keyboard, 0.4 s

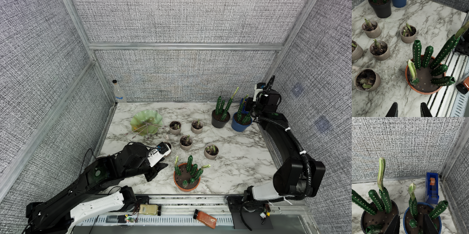R 424 571 598, 10 42 90, 99 0 -11, 27. L -50 596 244, 67 64 38, 50 -1 -86, 27. Camera 876, 0 77 64, 100 -1 0

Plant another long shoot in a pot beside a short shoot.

R> a1 f10 s3 k3 j1 L> d1 f2 s3 k1 e1 j1
